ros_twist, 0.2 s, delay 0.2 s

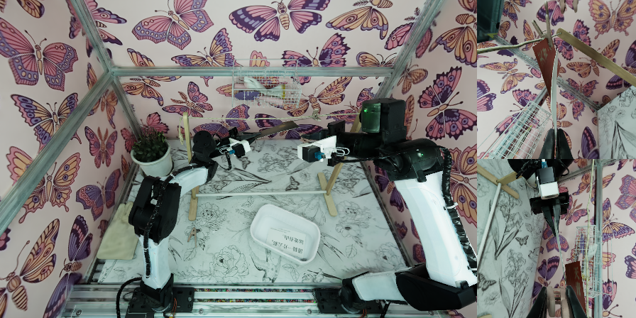R 310 -126 443, 59 66 -46, 52 12 84, 17. L 432 -6 346, 20 -95 24, -48 -31 -82, 1. Camera -117 57 865, 65 0 -76, 1 -100 0

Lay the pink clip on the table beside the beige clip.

right_twist: {linear: {x: -0.018, y: -0.018, z: -0.065}, angular: {x: -0.11, y: 0.02, z: 0.04}}
right_gripper: {position: 0.014}
left_twist: {linear: {x: -0.104, y: -0.040, z: -0.103}, angular: {x: 0.44, y: -0.15, z: -0.23}}
left_gripper: {position: 0.000}
